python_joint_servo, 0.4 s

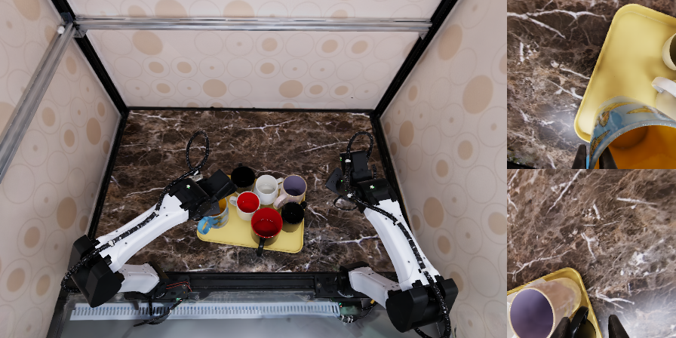R joints 12 66 61 -53 8 43, 287 -268 201, 53 -2 -85, -47 -84 -27, 31. L joints -45 79 67 -69 -19 -57, 219 161 164, 33 13 -94, 23 -97 -5, 9. Camera -105 20 997, 48 -2 -87, -1 -100 2
right.servo_j([0.209, 1.155, 1.060, -0.930, 0.134, 0.754])
right.gripper.move(0.031)
left.servo_j([-0.793, 1.378, 1.169, -1.211, -0.332, -0.989])
left.gripper.move(0.009)

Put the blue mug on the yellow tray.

right.servo_j([0.091, 1.128, 1.049, -0.952, 0.021, 0.662])
left.servo_j([-0.995, 1.415, 1.230, -1.306, -0.398, -1.270])
left.gripper.move(0.000)
